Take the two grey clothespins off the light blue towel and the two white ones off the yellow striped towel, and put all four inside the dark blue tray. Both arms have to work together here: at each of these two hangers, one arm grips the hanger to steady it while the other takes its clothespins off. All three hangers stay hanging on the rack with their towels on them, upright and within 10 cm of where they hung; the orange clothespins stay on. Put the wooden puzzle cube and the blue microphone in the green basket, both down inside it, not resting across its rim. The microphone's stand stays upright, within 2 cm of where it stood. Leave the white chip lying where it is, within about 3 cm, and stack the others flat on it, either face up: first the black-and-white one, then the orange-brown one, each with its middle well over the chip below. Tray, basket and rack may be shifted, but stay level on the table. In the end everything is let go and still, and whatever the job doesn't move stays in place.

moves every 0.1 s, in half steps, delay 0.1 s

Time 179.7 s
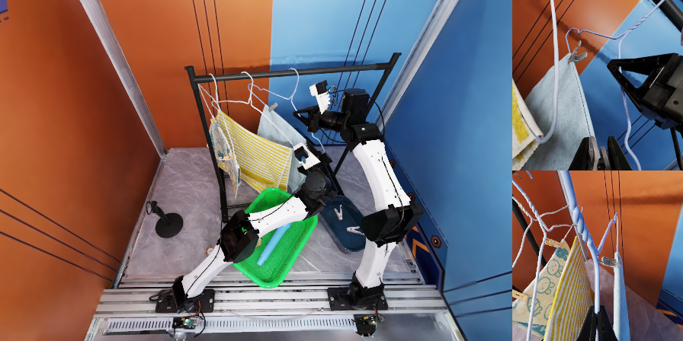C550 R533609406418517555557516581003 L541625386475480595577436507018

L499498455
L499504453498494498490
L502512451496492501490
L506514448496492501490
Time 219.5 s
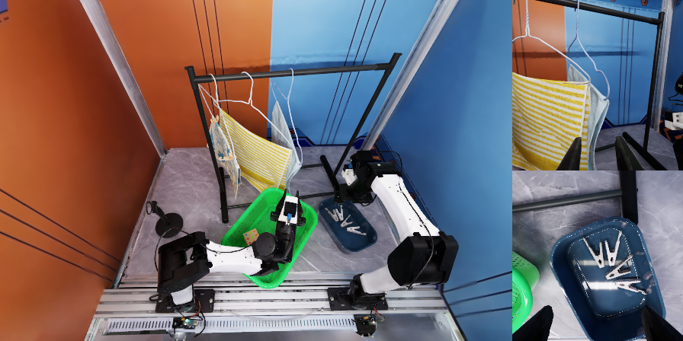C550 R587679360500598522600500502079 L526638345521471593597499478032

done
